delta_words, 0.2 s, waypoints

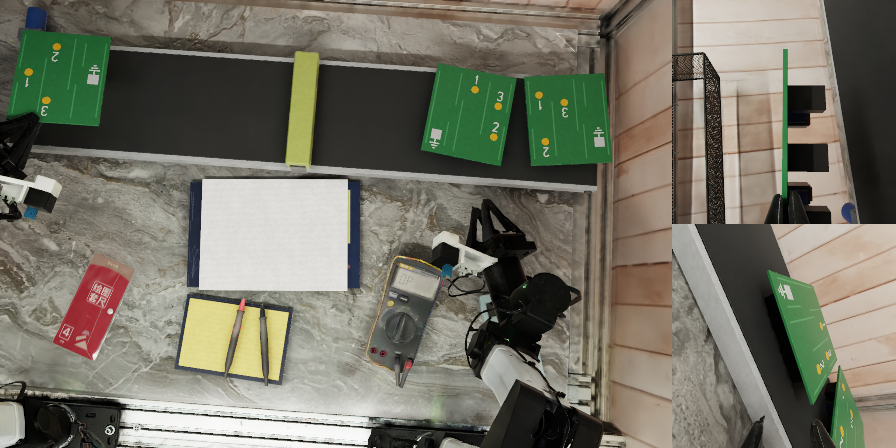R 220 894 121, -20 29 94, 40 -85 34, 26. L -459 818 244, 64 18 75, -12 98 -14, 3. Camera 981, -1 99 11, 100 1 0

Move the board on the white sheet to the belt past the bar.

R right 12 up 6 away 20 tipaway 3 ccw 4 tipright 2 open 1 L left 35 down 21 away 21 tipnear 2 cw 1 tipleft 1 close 3
